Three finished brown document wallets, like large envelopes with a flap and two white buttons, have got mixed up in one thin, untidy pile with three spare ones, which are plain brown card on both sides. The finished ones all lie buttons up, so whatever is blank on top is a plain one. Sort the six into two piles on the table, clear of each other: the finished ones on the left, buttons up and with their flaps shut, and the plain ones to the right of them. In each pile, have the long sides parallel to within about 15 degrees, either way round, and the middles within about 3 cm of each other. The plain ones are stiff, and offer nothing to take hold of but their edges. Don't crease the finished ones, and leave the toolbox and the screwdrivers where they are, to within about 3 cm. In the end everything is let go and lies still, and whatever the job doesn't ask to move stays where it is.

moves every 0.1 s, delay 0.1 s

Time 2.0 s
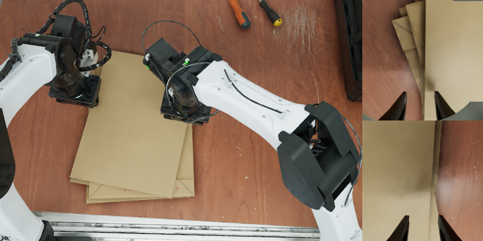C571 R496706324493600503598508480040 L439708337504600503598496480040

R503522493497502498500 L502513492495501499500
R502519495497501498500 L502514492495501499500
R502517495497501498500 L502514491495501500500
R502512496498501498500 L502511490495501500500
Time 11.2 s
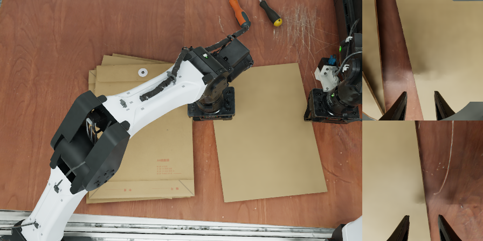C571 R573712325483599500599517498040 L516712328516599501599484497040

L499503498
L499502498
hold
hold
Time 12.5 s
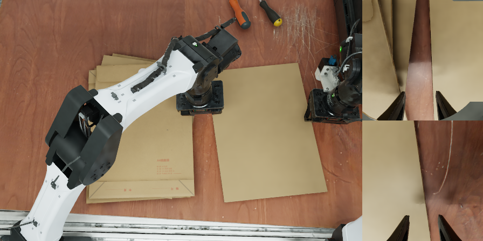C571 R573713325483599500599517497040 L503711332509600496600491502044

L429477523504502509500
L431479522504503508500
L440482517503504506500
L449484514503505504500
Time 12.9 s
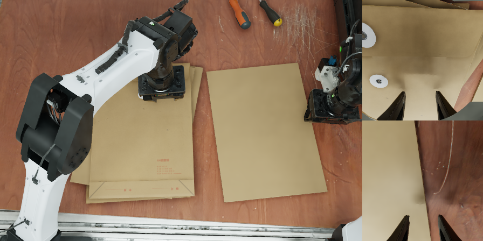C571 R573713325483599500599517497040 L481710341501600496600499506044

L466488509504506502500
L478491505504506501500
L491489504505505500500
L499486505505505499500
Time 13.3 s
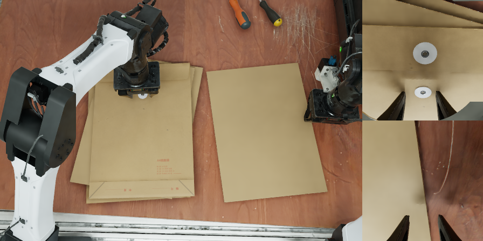C571 R573713325483599500599517497040 L470712342498600494600502504044

L501483505506504499500
L501483504505503499500
L502483504505503499500
L501483503505502499500
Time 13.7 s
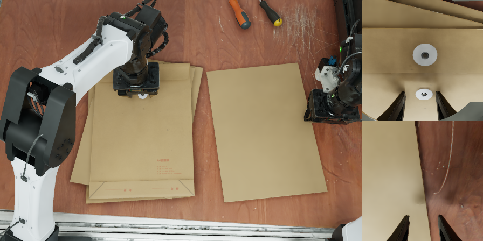C571 R573713325483599500599517497040 L471712343498600495600502503044

L501484503505502499500
L500488502503501500500
L500495501
hold
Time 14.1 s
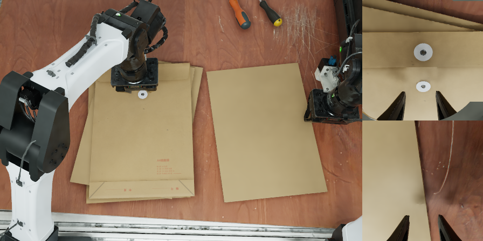C571 R573713325483599500599517497040 L471707344499600500600501502044

L501502499
L501502499
L501502499
L501502500
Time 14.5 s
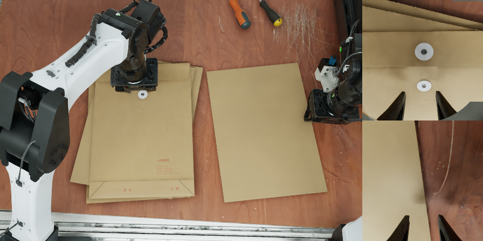C571 R573713325483599500599517497040 L470707344499600500600501501044

L501503500
L501503500
L500504499
L500504500
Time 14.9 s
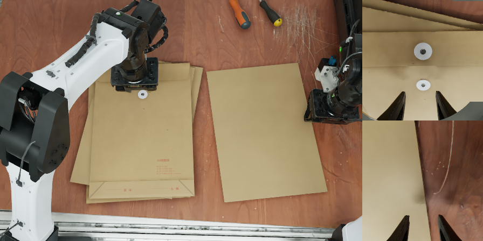C571 R573713325483599500599517497040 L471707344499600500600501501044

L500504500
L500504500
hold
hold
hold
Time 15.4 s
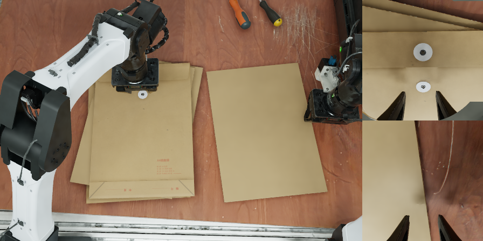C571 R573713325483599500599517497040 L471708344499600499600501501044

hold
L502503497
L504506494
L504509494
L502512495
L500513498
L500516499
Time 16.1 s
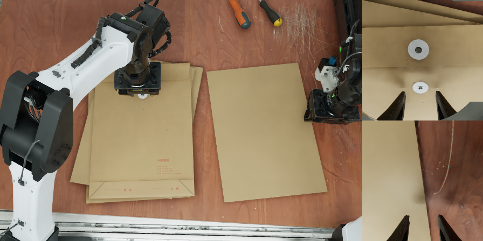C571 R573713325483599500599517497040 L472710342498600499600502500044

L499518499
L499519499
L499515499
L499512499
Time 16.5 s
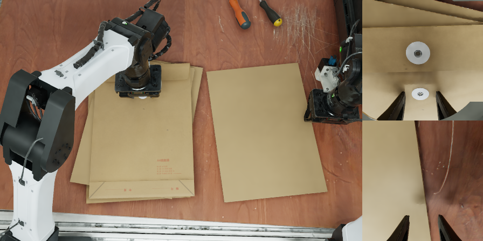C571 R573713325483599500599517497040 L472713342499600499600501500044

L499511499
L499511499
L499511498
L499511498
L499510498
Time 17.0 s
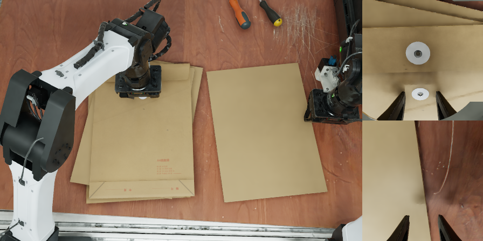C571 R573713325483599500599517497040 L472713342499600500600501500044

L499510497
L498510498499499500464
L498511498499499500464
L498510498499499500482
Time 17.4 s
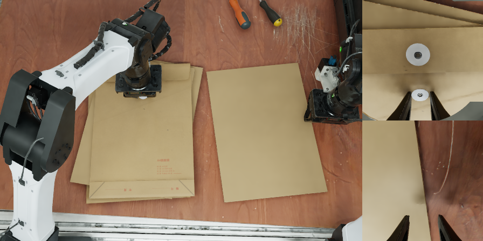C571 R573713325483599500599517497040 L472713343499600501600501500022

L498509497499499500487
L498501496498499500487
L498494496498499500487
L498474494
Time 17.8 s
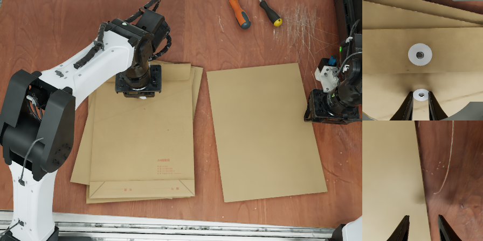C571 R573713325483599500599517497040 L472713343499600501600501500022

L499455492
L496437489
L494424489
L489425489
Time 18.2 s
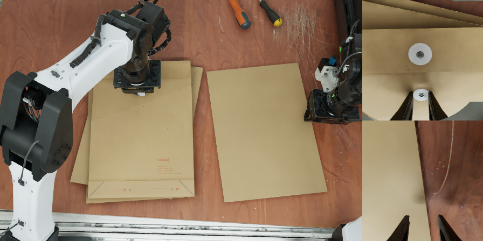C571 R573713325483599500599517497040 L472703342498600499600502501022

L485433489
L485456487
L487473488
L491482490
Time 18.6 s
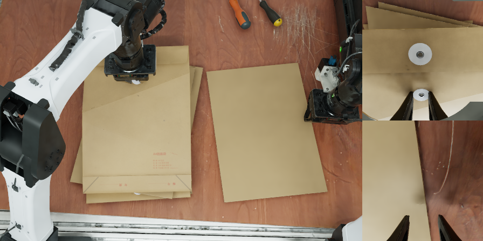C571 R573713325483599500599517497040 L470690341498600499600502501022

L495483493
L497483496
L497483497
L498484498502500498490
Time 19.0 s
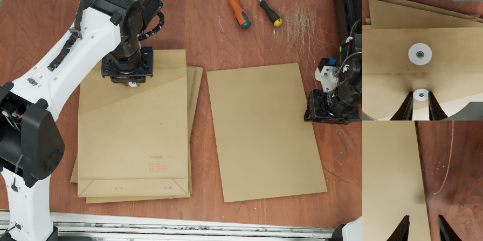C571 R573713325483599500599517497040 L469689340497600497600503501022

L499486499502500498490
L500492500
hold
L501502500
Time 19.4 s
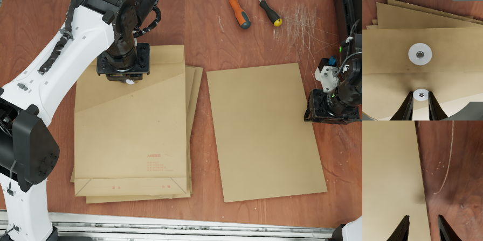C571 R573713325483599500599517497040 L468685340499600500600501501022

L501503500
L501503501
L501503501
L501502501
L501502501
L500502501
L500503500
L500503500
L500503500
L500503500
L500503500
L500503500
L500503500
L500503500
L491503501
L483503501
L460504503500502500490
L442502504501503500490
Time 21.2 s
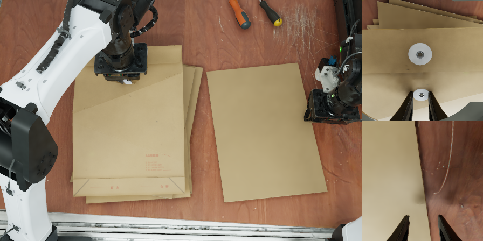C571 R573713325483599500599517497040 L464688340499600497600501502022

L425497506503505499490
L418491508505507499490
L416490509506509499490
L416493508505511499490
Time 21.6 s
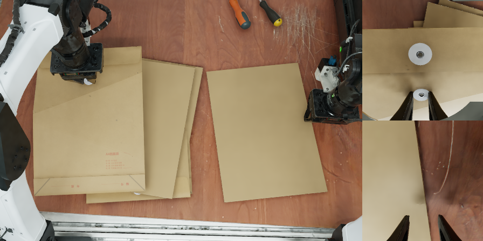C571 R573713325483599500599517497040 L436690343500600496600501504022

L417498507504512500490
L417501507503512500490
L430519508502512501490
L441537511502511501490
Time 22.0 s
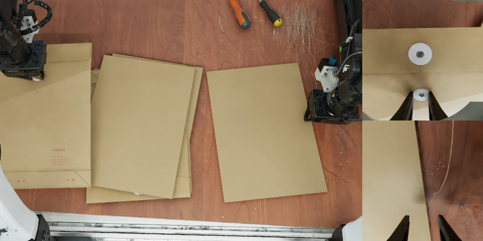C571 R573713325483599500599517497040 L408690345501600499600500501022

L465555513501510501490
L482565512501508501490
L494557512502506501490
L497545513504504501490
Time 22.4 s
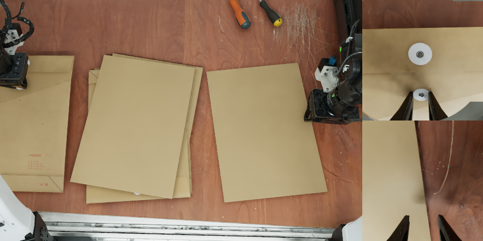C571 R573713325483599500599517497040 L399709346501600495600499495022

L498529514505503502490
L499520512504502502490
L499513508503502501524
L500509504501501501524
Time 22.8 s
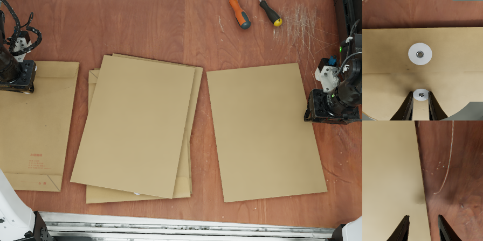C571 R573713325483599500599517497040 L398716350500600499600500494027

L501506501500501501518
L501506499
L501506499
L501506498
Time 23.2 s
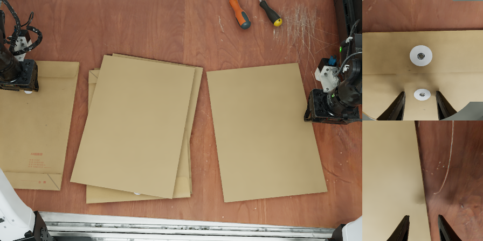C571 R573713325483599500599517497040 L398717350500600501600500493045

L502505498
L502503498
L502503498
L502503498
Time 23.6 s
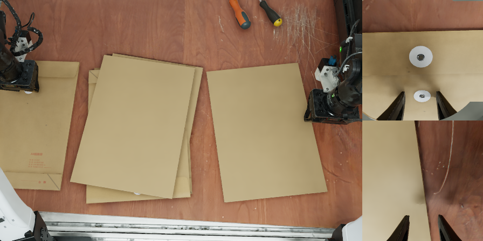C571 R573713325483599500599517497040 L398717350499600500600501493045

L502502498
L502502498
R500491500 L501497498499501499495
R500482500 L501491498499500499495
R490472500 L503478498
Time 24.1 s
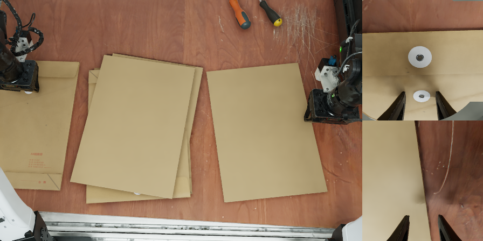C571 R573712325483599499599517497040 L398717350499600500600501493041

R480464501501501499500 L504465497499501499500
R456472499500503498500 L514458493
R436484494499504498500 L522453492502502499500
R423495491497506496500 L538457486503503499500
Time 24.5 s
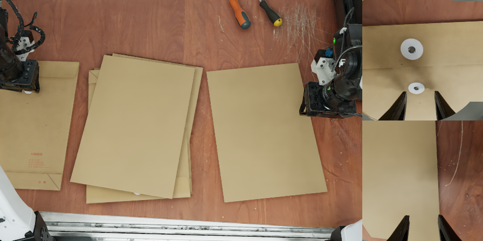C571 R562703325484599502599517499040 L402713348500600496599499490041

R422499492498510495500 L548464482504502498500
R422498497499512494500 L556475476503501497500
R422501500499514494500 L558482477502500496500
R423505500498515493500 L555484481503499496500
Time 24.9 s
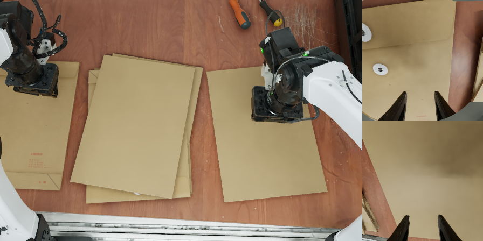C571 R533701322486599501599514497040 L419708339501600494598498482041

R424506498498515493500 L552483485505498496500
R428506497499514493500 L545484489506497496500
R433505496499513493500 L540486491507496497500
R448513497499511493500 L529495497507496497500
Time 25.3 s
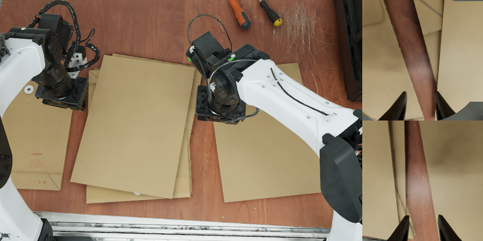C571 R506701322488599502599512489040 L435708332502600493598496478041

R461522497498509493500 L520503500506496497500
R482531498498507493500 L510506505506495497500
R493534500499505494500 L505506508506495497500
R500530502500503495500 L503505510506496497500
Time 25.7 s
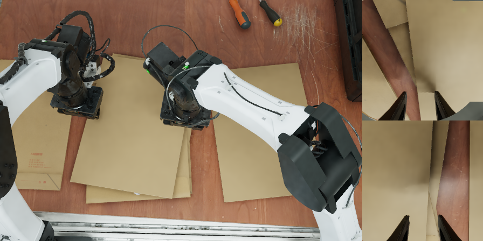C571 R495707321491600499598508483040 L439712330503600495598496479041

R501527503501502496500 L502506509505497498500
R502525503501501496500 L502505508504497498500
R502524502501501496500 L502505508503497498500
R502520502500500496500 L501503508503497498500
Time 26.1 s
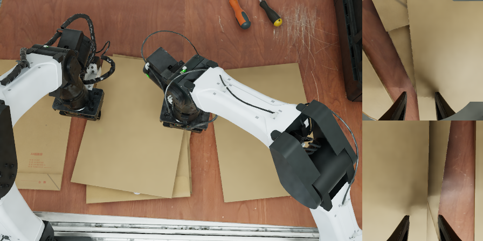C571 R495711321491600500598509481040 L440714330503600497598496480041

R503517502500500496500 L501502506502497498500
R503515501500500496500 L501502506502497498500
R502514500500500496500 L501502505502497498500
R503514500500500496500 L501502505502497498500
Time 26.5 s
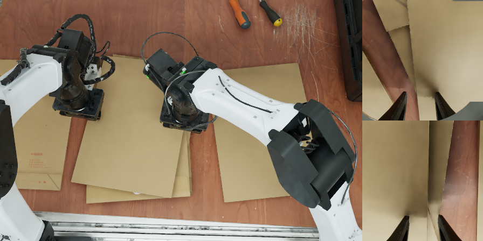C571 R495711321491600500598509481040 L440714330503600497598496480040

R503514500500500496500 L501502506502497498500
R503512501500500496500 L501502505502497498500
R503509500500500497500 L501502505502497498500
R503506501 L501502505502497499500
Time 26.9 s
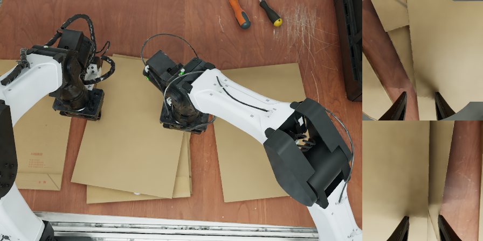C571 R495714321493600500598507481040 L440714330504600497598496480040

R503504501 L501502505502497499500
R503504501 L501502506502497499500
R503503501 L500502506502497499500
R502503500 L500502506502497499500
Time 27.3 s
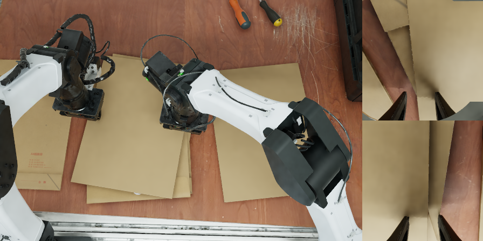C571 R495714321493600500598506481040 L440714330504600497598496480040

R502502499 L500502506502497499500
R502502499 L501502505501497499500
R501502499 L500503505501497499500
R493500499500500500500 L507502502501498498500
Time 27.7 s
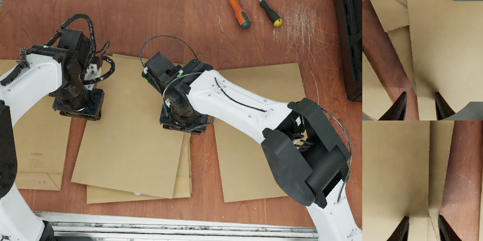C571 R495714321494600501598506482040 L440714330504600497598496480040

R484499498500499502500 L513501499500498497500
R476496502501499505500 L520501498500498495500
R468494505503499509500 L527500497500499493500
R461490507504498515500 L531499496499500488500
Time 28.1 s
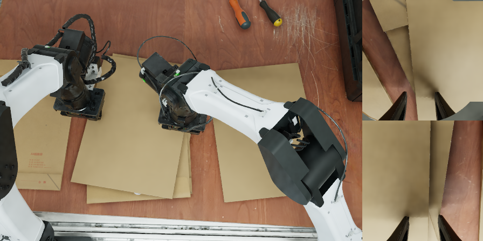C571 R495714322497600501598503481040 L441714330503600497598497481040

R454485509506497521500 L533498496499501483500
R457480509506497524500 L529494496498501480500
R463476507506497526500 L525491496497500478500
R468465505506496530500 L522481497496500474500
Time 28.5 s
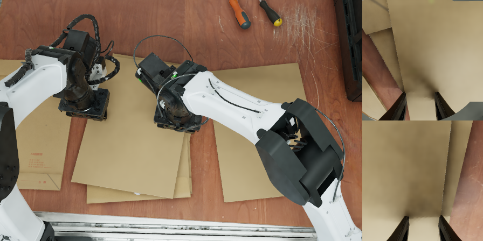C571 R492715323491600505598509481040 L444714330509600497598490481040

R469455505506496534500 L521472497496501471500
R469437504505495530500 L521458496497502475500
R468420505504495525500 L520444497498502481500
R466424506505494521500 L518450500501502486500
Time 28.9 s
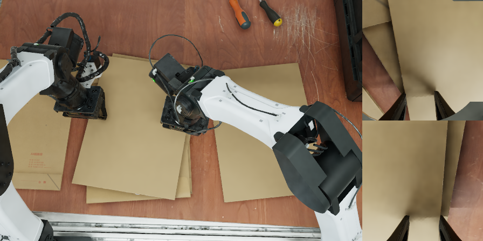C571 R493711322480598505596520480040 L445710329524597491595475483040

R466433506506494520500 L518459500502501488500
R467446504506494520500 L518470496501501488500
R467452503506494520500 L519475496500501488500
R466453504506494520500 L518476499501501488500
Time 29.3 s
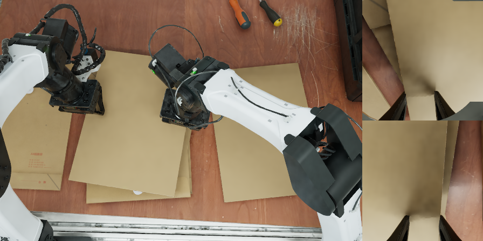C571 R493706323480598505596520480040 L444705329524597491595474483040

R466453505506494521500 L518476501502501489500
R466455505506495520500 L518478502503500489500
R467462505505495519500 L518483500502500489500
R468470504504496518500 L518488498501500489500
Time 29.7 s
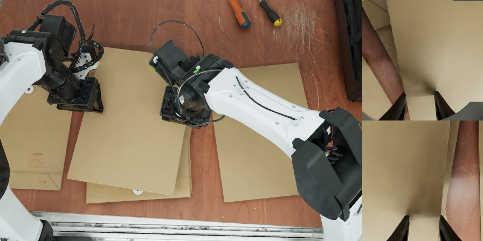C571 R493701323478597507595523481040 L444702330525597493595474482040

R468474504503496517500 L518490498500501489500
R468474504503496517500 L518490498500501489500
R475473504503496517500 L525489498500501489500
R482473504503496517500 L532489498500501489500
R500472504503495516500 L549489498501500489500
R516474503503495516500 L565488499501500489500
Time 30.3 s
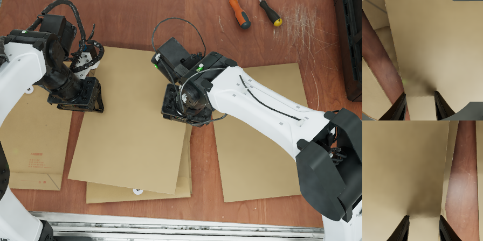C571 R495700323476597507595524482040 L447702329525597492595474482040

R533479503503493515500 L582488500502498488500
R542483504503491514500 L591488502503496488500
R547488504503489514500 L596489504503493488500
R550491503503487513500 L598491505502491488500
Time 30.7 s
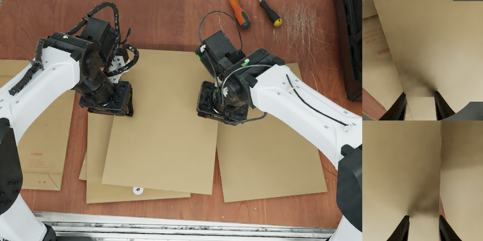C571 R517697323476597506595525481040 L468700325525597493594474479040

R550493500502486513500 L599493507502489487500
R550494497501485513500 L599494508503488487500
R551496492499485512500 L600493509504488488500
R552498486497484512500 L601491511505489488500
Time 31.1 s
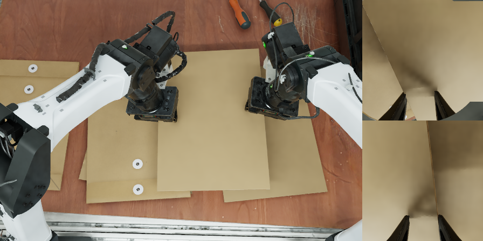C571 R542697326476597508596525486040 L493700321526596492595473486040

R549503481495485512500 L598494514506490488500
R544508477494486513500 L594498514506491488500
R526523475494488513500 L576513516506492489500
R509537475493489514500 L560527517506493490500
